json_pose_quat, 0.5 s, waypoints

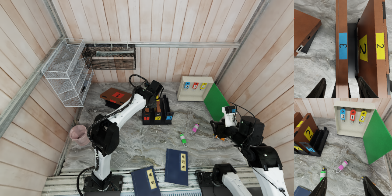R 218 -288 267, 82 10 -56, 13 -99 0, 59. L 405 62 180, 50 0 -86, 0 -100 0, 51. Camera -106 90 878, 62 -3 -78, -4 -100 1
{"right": {"position": [0.218, -0.288, 0.267], "rotation": [0.028, -0.881, -0.056, -0.470], "gripper": 0.059}, "left": {"position": [0.405, 0.062, 0.180], "rotation": [0.001, -0.965, -0.001, -0.261], "gripper": 0.051}}

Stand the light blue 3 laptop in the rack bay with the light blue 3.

{"right": {"rotation": [0.028, -0.880, -0.057, -0.470], "gripper": 0.060}, "left": {"position": [0.427, 0.063, 0.150], "rotation": [0.003, -0.964, -0.002, -0.264], "gripper": 0.052}}
